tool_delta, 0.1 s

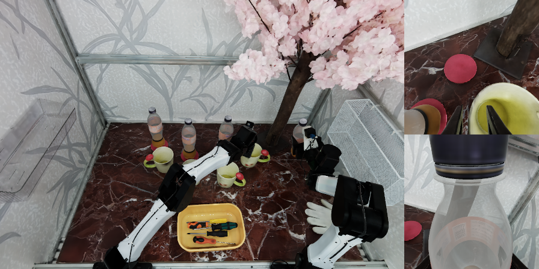R 436 687 617, -8 8 99, 95 -29 10, 61. L 216 784 650, 37 62 69, 89 -1 -46, 29. Camera 886, 2 74 67, 100 -2 0

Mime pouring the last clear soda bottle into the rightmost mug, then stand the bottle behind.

R495486508501502471459 L495498504501500499499
